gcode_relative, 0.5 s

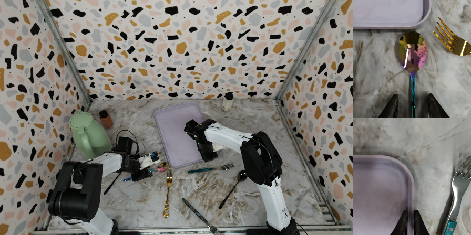R 342 -100 18, 6 -25 -97, -96 -28 1, 8. L 280 185 15, 17 -54 -83, -95 -32 1, 41. Camera -111 68 875, 64 -2 -77, -2 -100 0

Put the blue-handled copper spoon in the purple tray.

T1 G91 G1 X0.0 Y0.0 Z0.0 A0.0 B-0.2 C0.0 S0.0
T2 G91 G1 X0.0 Y-0.6 Z-2.7 A0.1 B-0.2 C-0.1 S0.0
